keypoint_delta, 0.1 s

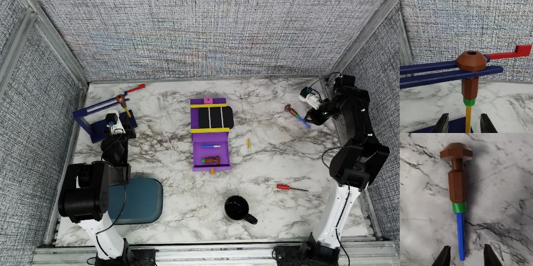R 454 864 495, -19 95 26, 77 -2 63, 32. L -304 790 461, -11 3 99, 99 -1 11, 32. Camera 914, 0 90 44, 100 0 0

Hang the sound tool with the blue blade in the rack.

R495506502490497494495500502 L501498500507498500498498500
